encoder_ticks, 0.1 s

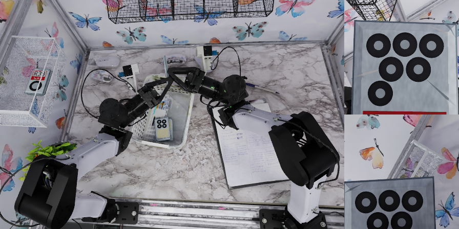R joints 33 117 69 68 -40 77, 391 75 295, 27 92 27, 48 12 -87, 75. L joints -19 87 37 62 33 -68, 364 86 290, 60 -78 17, -48 -17 86, 57. Camera 0 -5 854, 41 12 -90, 5 -99 -11
2424,3379,2829,2823,1597,2928,75,1832,3034,2464,2758,2429,1274,57

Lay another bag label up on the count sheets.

2311,3284,2776,2601,1415,2751,36,1807,2976,2484,2517,2487,1482,46
